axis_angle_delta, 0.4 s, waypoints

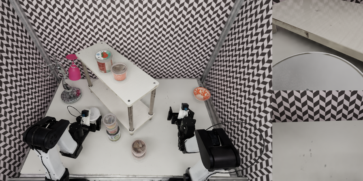R 377 -297 127, 98 -3 -18, -4 -100 0, 90. L 364 220 72, 94 -22 -24, -23 -97 -1, 89. Camera -107 -48 883, 64 0 -77, 0 -100 -1

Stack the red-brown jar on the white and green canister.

right position: 0.0 0.0 0.0
left position: -0.1 0.1 -0.2; rotation: 0.18 0.98 0.10 1.1; gripper: 9.0
